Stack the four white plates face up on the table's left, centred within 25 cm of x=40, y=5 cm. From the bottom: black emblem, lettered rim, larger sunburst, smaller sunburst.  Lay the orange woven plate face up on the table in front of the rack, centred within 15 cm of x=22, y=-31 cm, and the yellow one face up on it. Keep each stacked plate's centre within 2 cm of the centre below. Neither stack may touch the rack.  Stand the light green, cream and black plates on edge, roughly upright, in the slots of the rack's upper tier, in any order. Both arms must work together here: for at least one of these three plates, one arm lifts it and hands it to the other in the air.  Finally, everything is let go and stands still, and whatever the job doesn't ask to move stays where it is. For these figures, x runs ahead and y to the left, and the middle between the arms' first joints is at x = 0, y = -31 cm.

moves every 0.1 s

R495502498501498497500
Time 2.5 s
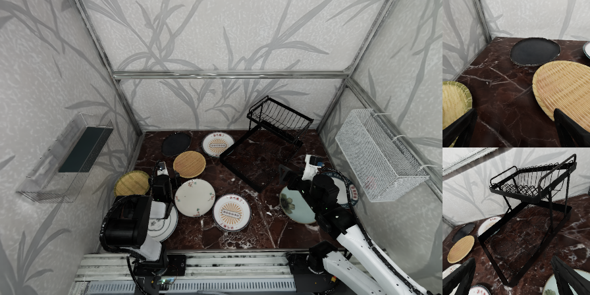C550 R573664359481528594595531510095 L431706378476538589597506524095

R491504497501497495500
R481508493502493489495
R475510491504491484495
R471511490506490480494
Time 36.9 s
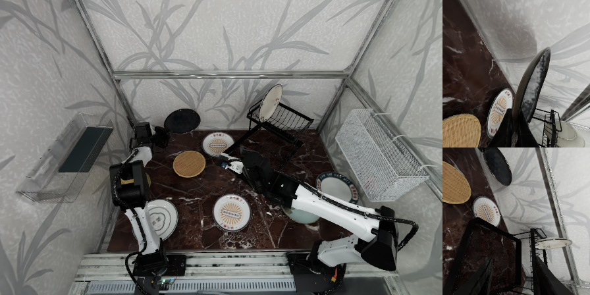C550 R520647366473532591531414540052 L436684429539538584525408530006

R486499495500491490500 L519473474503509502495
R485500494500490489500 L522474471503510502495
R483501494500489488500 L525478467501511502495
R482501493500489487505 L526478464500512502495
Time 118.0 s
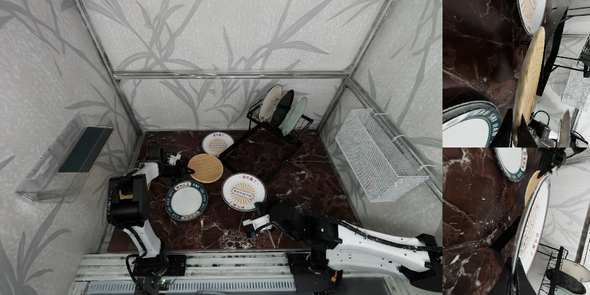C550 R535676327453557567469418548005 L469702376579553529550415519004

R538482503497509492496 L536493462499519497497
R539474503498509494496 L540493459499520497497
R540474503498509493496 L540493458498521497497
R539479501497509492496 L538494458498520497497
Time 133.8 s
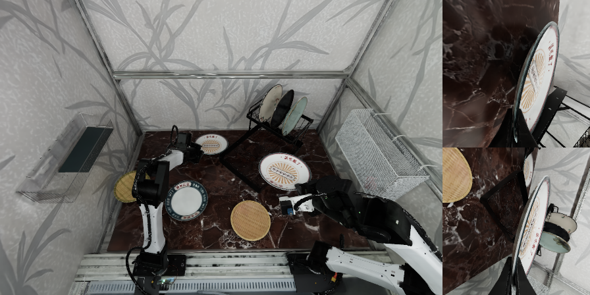C550 R565645330473562574478421557005 L475711414543569559532428562005

L492461478510508496497
L492470473508509496497
L488480460505510496497
L490482468504509497497
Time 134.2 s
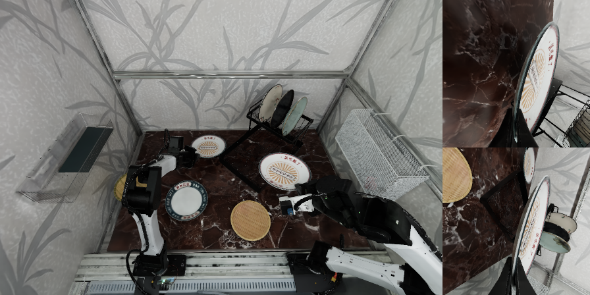C550 R565645330473562574478421557005 L472707406547566559532425558005

L490480469505509498497
L492481465505510498497
L489483456504511498496
L492485463504510498497
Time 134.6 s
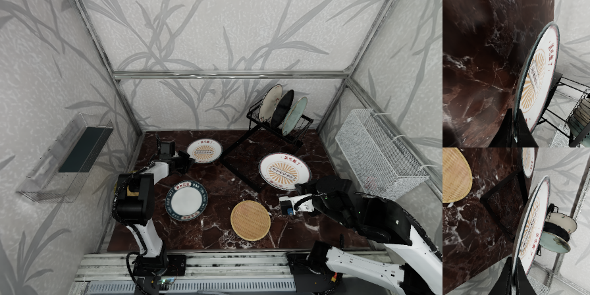C550 R565645330473562574478421557005 L466705395551564558533423555005

L493487463503510498497
L492489460503511498497
L489491453502511499496
L492491461502510499497
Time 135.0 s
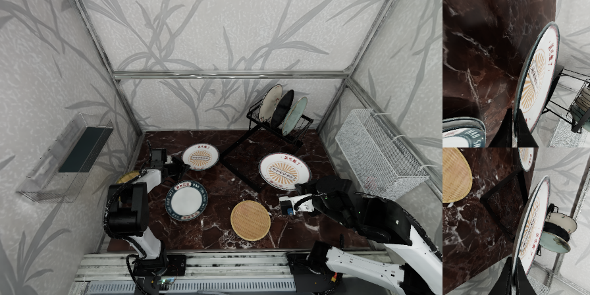C550 R565645330473562574478421557005 L461704385554562557535422552005

L494491460502510499497
L495493456502511498496
L492495448500512498497
L495494457500510498497
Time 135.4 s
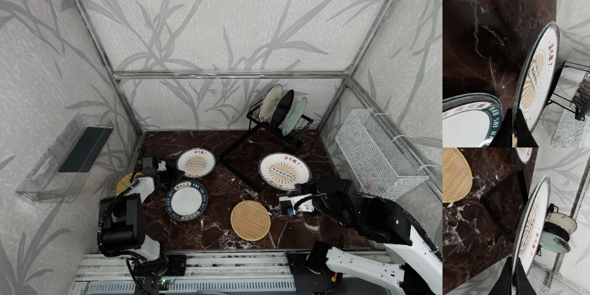C550 R565645330473562574478421557005 L455702375555562556539422548005

L497494457500511498497
L498496452499511497497
L496498444498511497497
L500498452498510496497
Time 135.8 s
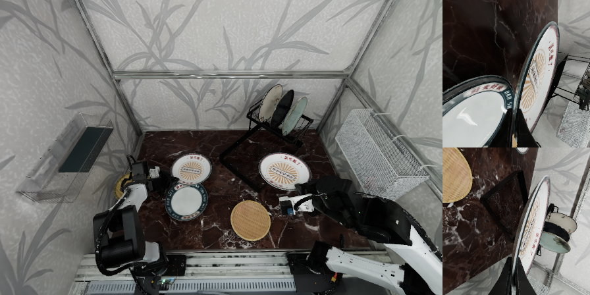C550 R565645330473562574478421557005 L450701364556562555543422545005

L503498451498510496497
L505498448497511496497
L503498441496510496497
L507498450496509495497
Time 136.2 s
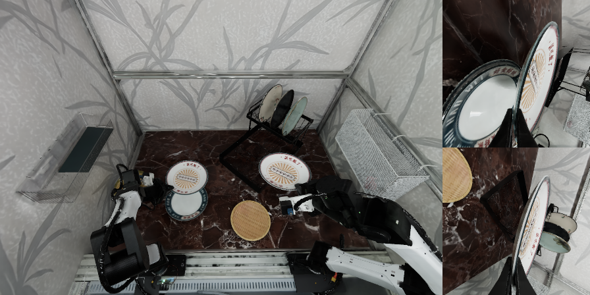C550 R565645330473562574478421557005 L446701355556564553547423543005

L510500448496509494497
L511502446495509494497
L510501444495508494497
L514499454496507493497
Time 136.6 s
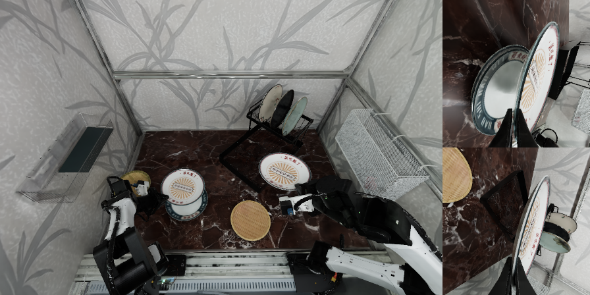C550 R565645330473562574478421557005 L442702342554567551552426542005

L517506466497507493497
L517512476497507492497
L515514482498505492497
L512513486498504493497
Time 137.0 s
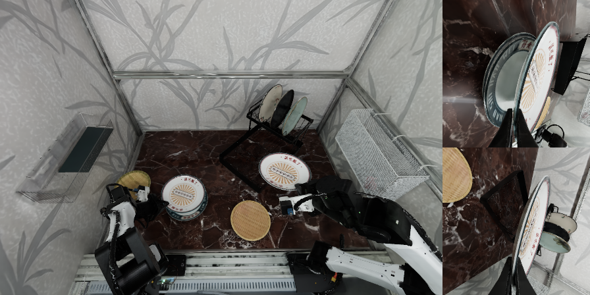C550 R565645330473562574478421557005 L443706338555568549555427541005

L511510489499503494497
L511507490499502494497
L510507490499502493497
L510508489498501493497
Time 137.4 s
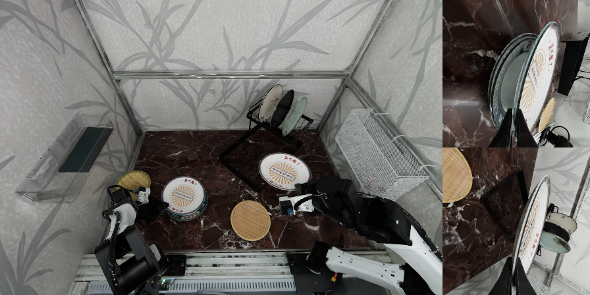C550 R565645330473562574478421557005 L442709338554568550557427538005

L511508489497501493497
L512507489497502493497
L512504489497502493497
L512502488496502492497
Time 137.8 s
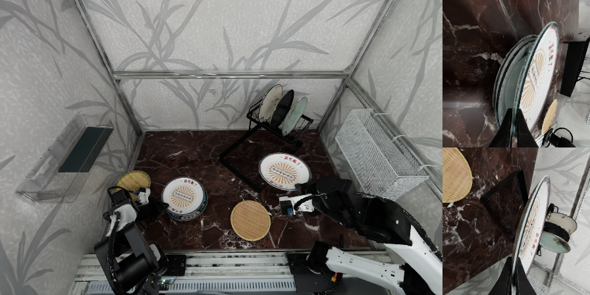C550 R565645330473562574478421557005 L441711338553568551557427537005

L513501488496501492497
L513500487496501492497
L514500487495501492497
L514500487495501491497
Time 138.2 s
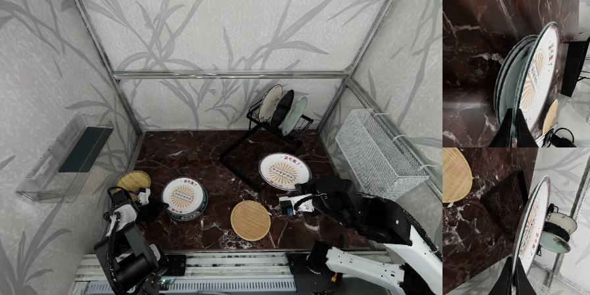C550 R565645330473562574478421557005 L441712338553568551558427537005

L513499488495501492497
L512499489496501492497
L511498492497501493497
L508498495498501495497
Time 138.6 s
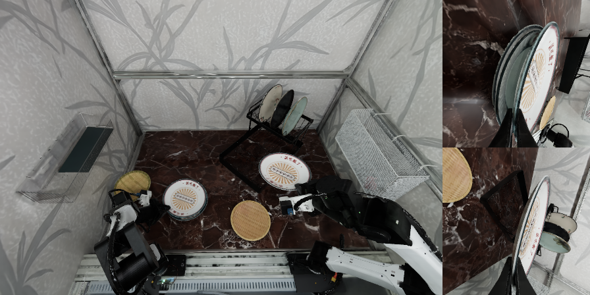C550 R565645330473562574478421557005 L444712336556567548554426539005

L505498498499501497497
L502498499
hold
hold
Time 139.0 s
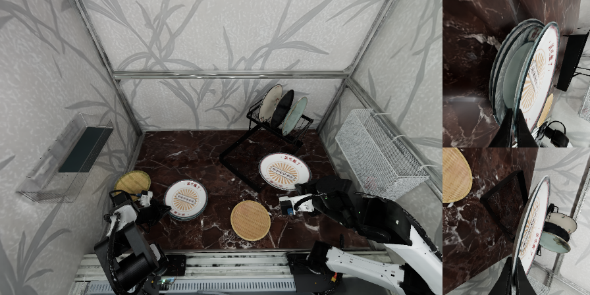C550 R565645330473562574478421557005 L445711335558566547553425539005

hold
L499500502
L499500502
L499499502
L498499502
L498499502
L499499502
L499499502
L499499502
L498499501
hold
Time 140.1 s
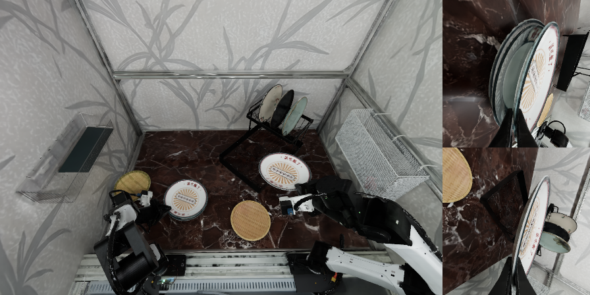C550 R565645330473562574478421557005 L445711335558566547553425539005

hold
hold
hold
L500501500500499500522
L500501500500499500522
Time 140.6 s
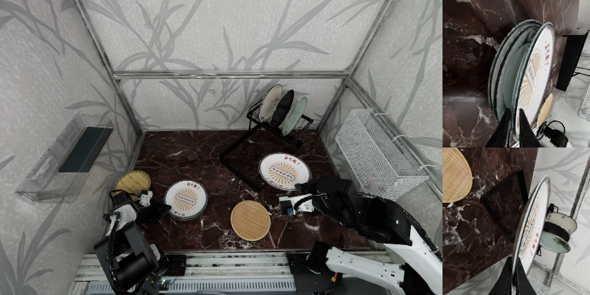C550 R565645330473562574478421557005 L445711335559565548553424539017

L500501499500499500516
L500502498
L500502498
L500502498
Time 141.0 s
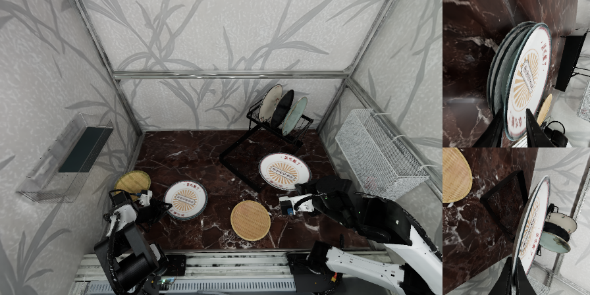C550 R565645330473562574478421557005 L445711335558565548553424538025

L499503497497500503500
L499504497494500505500
L495503493490500510500
L490503491486500515500
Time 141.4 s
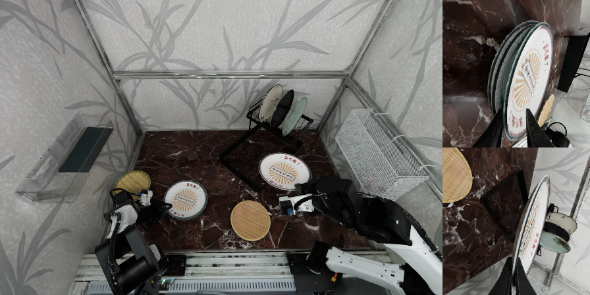C550 R565645330473562574478421557005 L444711335556569546555427541025

L481496485487499515500
L475492480487498514500
L474483476489497510500
L477476475490498508500
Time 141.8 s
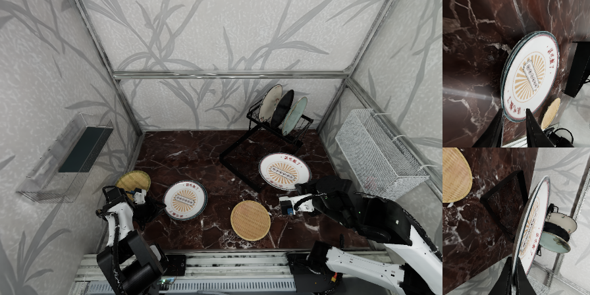C550 R565645330473562574478421557005 L438705333547577544560436547025

R493504501500498500496 L480483481493493505500
R486508502500496500496 L482493487494487503500
R473515504501492500496 L485504490495484502505
R463519506502489501496 L484507495495482501505
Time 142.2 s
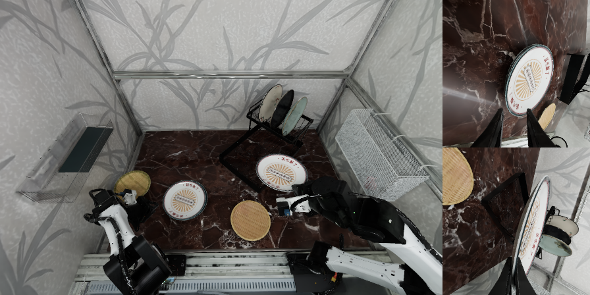C550 R563647330473562574476421557005 L433700331540577549556437553027

R458519507502488502496 L484509496496482501500
R455517508503487502496 L482509499496481501500
R453515509503486503496 L481509501497481501500
R451515508504486504496 L480508502498480501500
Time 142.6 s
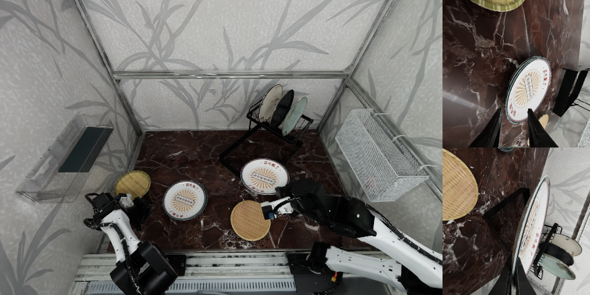C550 R549657333465563569468423555005 L429700332532576557544435562030

R450515508503485504496 L478508503499480502505
R450513506504485505496 L477507503499479502505
R450512507504485505496 L477506504499479502500
R449514506504484505496 L476505504499479502500
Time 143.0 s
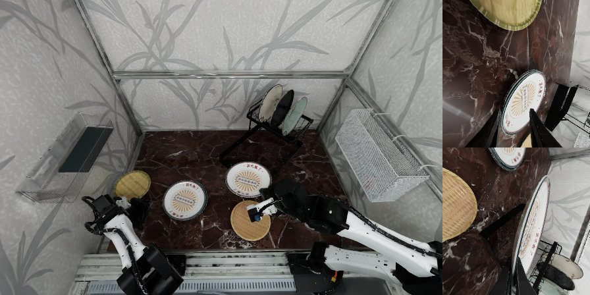C550 R536665335457563565462422550005 L425700334522574564532433567034

R449513506504484504496 L475505504500478502500
R449513505504484505496 L474505504500478503500
R449512505504484505496 L474505504500477503505
R449513504504484505496 L473504505501477503505
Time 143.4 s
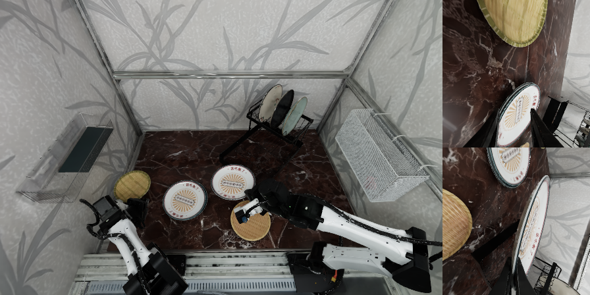C550 R523672338449562559457422545005 L421700335511572569518431570038

R449513504504483505496 L473503506501477503500
R449513503504483505496 L473503506501477503500
R449512502504483506496 L472502507501477503500
R450512502504483506496 L471501506502477504500
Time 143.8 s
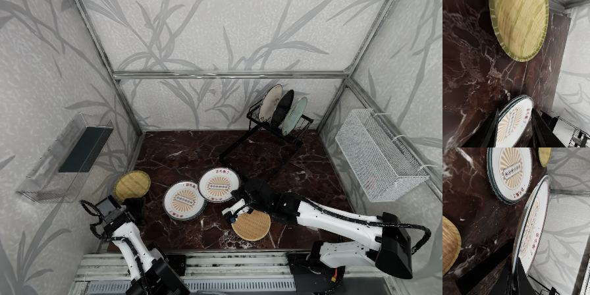C550 R512679340442562553452421539005 L418700337501570571506429570039

R449512502504483506496 L471500506502476504505
R449511501504483506496 L470499506503476505505
R448508502505483506496 L470498506503476505500
R446503502505482507496 L469498505503475505500
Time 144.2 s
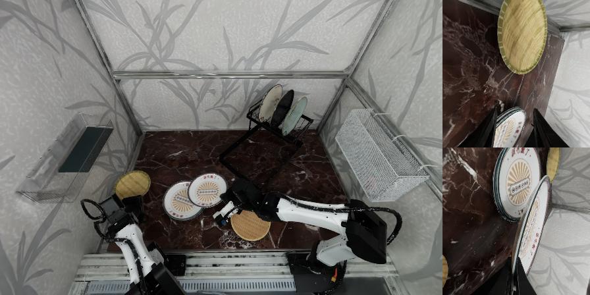C550 R500690341437563545446423534005 L413701339489569572493427568044

R443497503506482509496 L469496505504475505500
R443497503505482509496 L469496505504475505500
R446501502505483509496 L468496505504474505505
R448505501504483508496 L468497505504474505505
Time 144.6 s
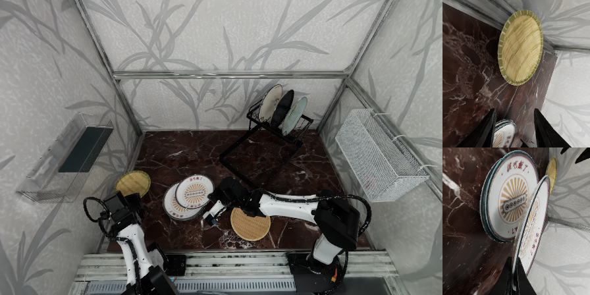C550 R485697344429561536444421525005 L409700341475566571479425563047

R452506500504484507496 L469498505504475506500
R464498498504487506496 L473498502503480506500
R474499496504490506496 L476503504503486506500
R482501495503493506496 L478506506504489506500
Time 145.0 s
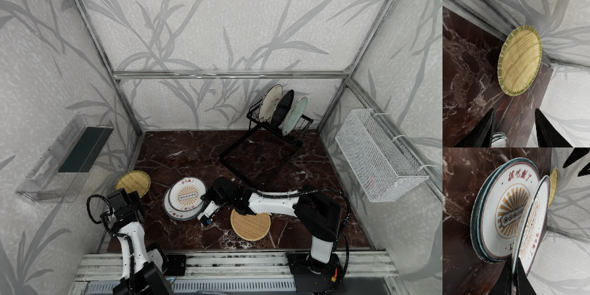C550 R478702345426559531444420519005 L405702343467566568471425559048

R484506496503494505496 L481509508503492506500
R487510495502495503496 L482507508503493506500
R489510494501495503496 L483502508504494507500
R491509493501495502496 L483498507504494508500
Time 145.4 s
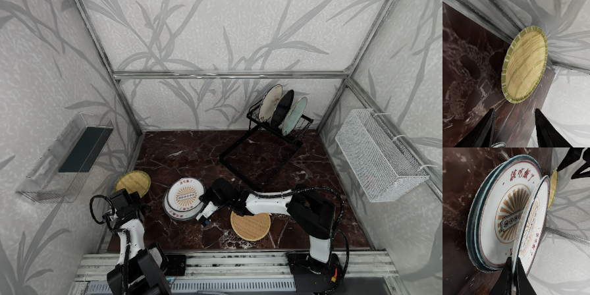C550 R476705346425558532445419518005 L404707345467566568469425558048

R492509493501495502496 L485498506504495507500
R493510492500495502496 L486500505503495507500
R494511492500495501496 L486501504502495506500
R494511492500495501496 L487502504502495506500
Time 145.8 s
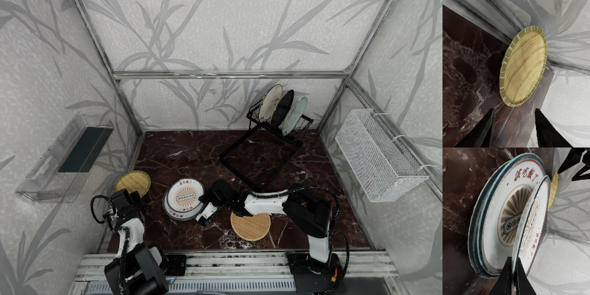C550 R475708346425558532445418517005 L403709346466565569469424557048

R494508492500495501496 L487499503502495506500
R494505492500496502496 L488497502502495506500
R495503492500496502496 L489496501501495506500
R495503492500496502496 L489496500501495506500
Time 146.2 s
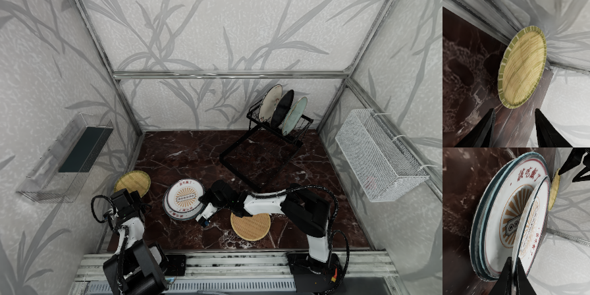C550 R475709346424557532445418517005 L403709347466564569469423556048

R495503492500496501496 L489497500500495506500
R495503491500496501496 L489497499500495506500
R496503492500496501496 L490498499500496505500
R497502494500497500496 L492499498500496504500
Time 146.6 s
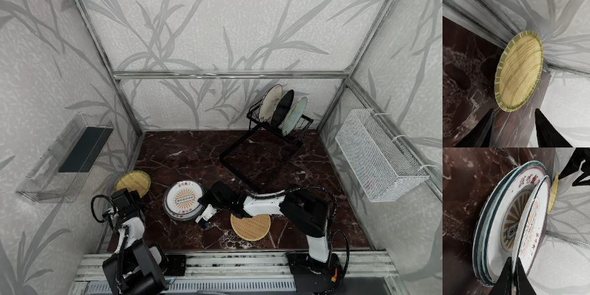C550 R474709344423557530445418516005 L401708348463562569470422555048

R499501498 L495500498500498502500
L497500499
hold
hold
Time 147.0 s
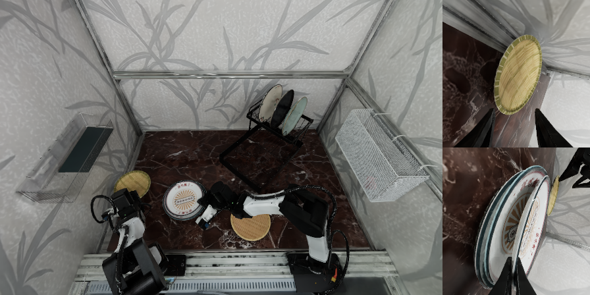C550 R474710344423557529445418515005 L400708347461562568471421554048

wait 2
L500503501
L500506502
R500499500500500500521 L498513505
R500499501500500500521 L497518507
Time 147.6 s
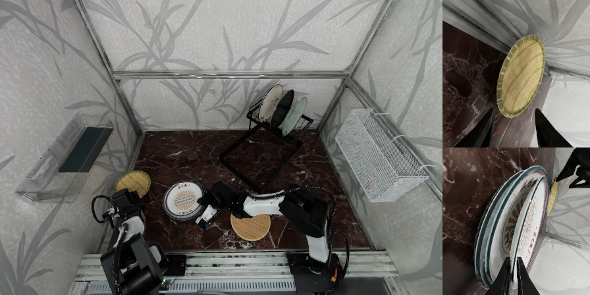C550 R474710344423556529445418514017 L400712348461563567470422555048

R500500500499500500515 L496520509
L494517512503501502500
R502501499498500496500 L491508515504500503500
R503502499497500493500 L489501518505500503500
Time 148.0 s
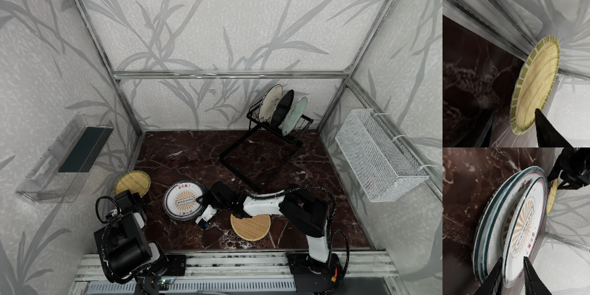C550 R474709344422556529445417514024 L398719350462564566469423556048

R507502498495500487500 L489497519504500502500
R512503496493501482500 L489498519
R522499492493501482500 L493499513
R532496489494501483500 L497499507
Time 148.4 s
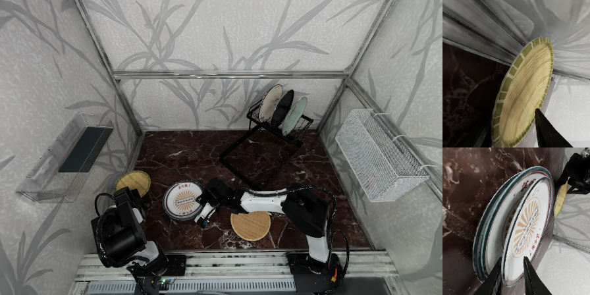C550 R474709344428565525437424518024 L395719355460561568471421554048

R539484486495501485500 L499499503500500500460
R540471486496501488500 L500499503500500500460
R533475489497501490500 L500499503500500500472
R537480488497502490500 L500499503499501500492
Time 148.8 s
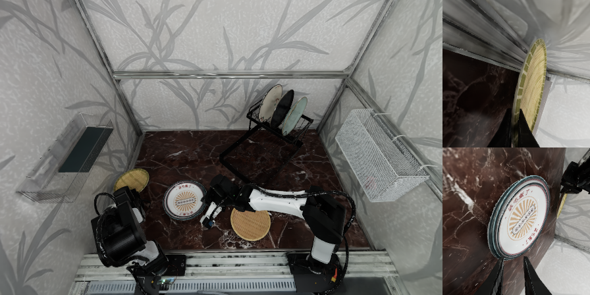C550 R481700339433571523432430519024 L394717356459558570472419551005

R542485488496503489500 L502505499497501498495
R547483488496504489500 L505511494495500497500
R549478488497505491500 L505511494495500497500
R550479488497505491500 L505511494495500497500
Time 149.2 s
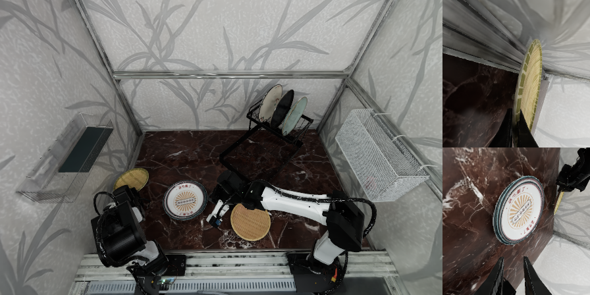C550 R489689337435572524431431521024 L393716357458557571473418550005

R550482487496505491500 L505511494495501497497
R541494490496505491500 L505511494496500497496
R541494490496505491500 L504508494497500497497
R542493489496505490500 L504504495
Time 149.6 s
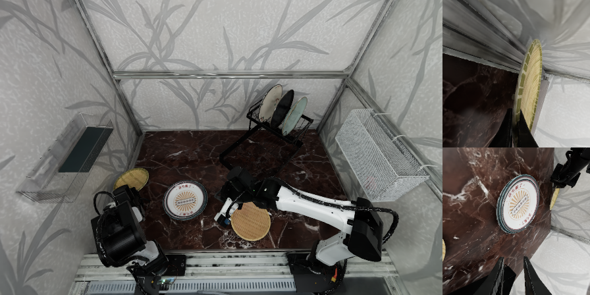C550 R497681335436573525431431522024 L393716357459558571473418551005

R547486488496505491500 L504501495498501499497
R539489491497505492500 L504502496
R538485491497505493500 L503496496500501500496
R538482491497505493500 L503492497502501500497
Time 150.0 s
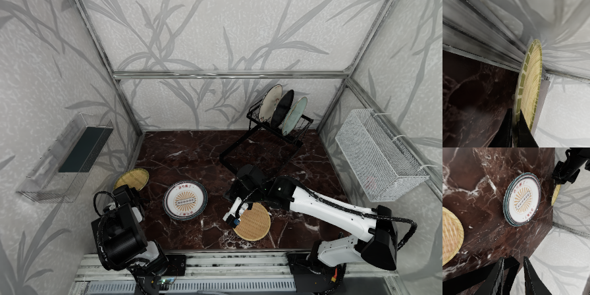C550 R506674333438574526430433525024 L394715356459559570472419552005

R542475490497505494500 L503486497503501501497
R535479492498504495500 L502487499504501502497
R536480490497504494500 L505480500506500503496
R537482489496504493500 L507473501509500505497
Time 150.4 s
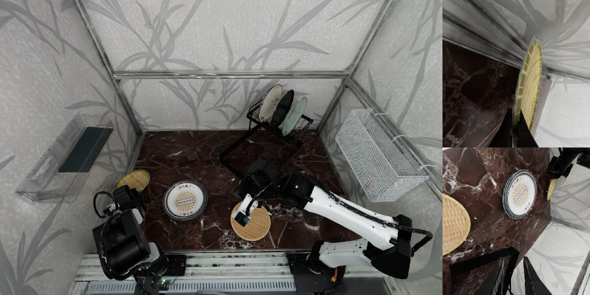C550 R513665332439574528431433527024 L396714354460561569471421554005

R541479488496504493500 L510467501511500506497
R535483489497503494500 L504468504512499506497
R531484488498502495500 L500464508514498507497
R527488489497502495500 L498460511516498508497
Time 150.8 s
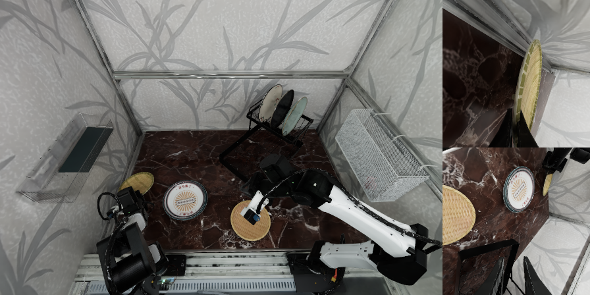C550 R520657331439573530432432528024 L401714351462562568472422556005

R525488491498502496500 L498457511517498508497
R523488492498502497500 L496455512518498509497
R521490491498501497500 L493454515519497509497
R519493492498501497500 L492455516519497509497
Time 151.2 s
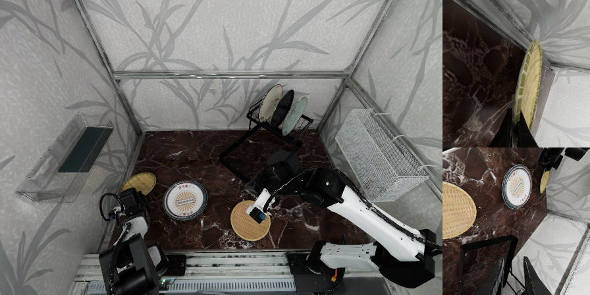C550 R524651330439572532433431529024 L405712350462562569473422556005

R517496492498500497500 L492455516519497509497
R516497492498501497500 L491455516519497509497
R515496493498501497500 L491454517519497509497
R514497493498501497500 L490455517519497508497
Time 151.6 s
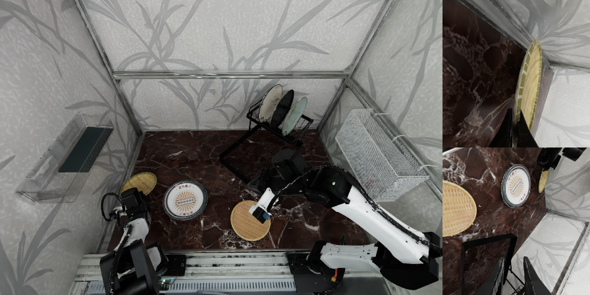C550 R526648330439572533434431528024 L406711349461562569473421556005

R514498494498501497500 L489457517519497508497
R514500493498501497500 L488457518519497508497
R512500494497500497500 L488457518519497508497
R511501494497500497500 L488457519519498508497
